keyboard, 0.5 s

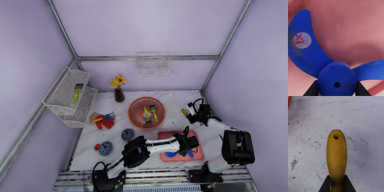R 359 831 510, -28 76 58, 90 1 43, 20. L 238 853 269, 19 95 26, 85 -2 -53, 51. Camera 906, 0 75 66, 100 0 0

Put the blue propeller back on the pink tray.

R> x20 L> f10 x42
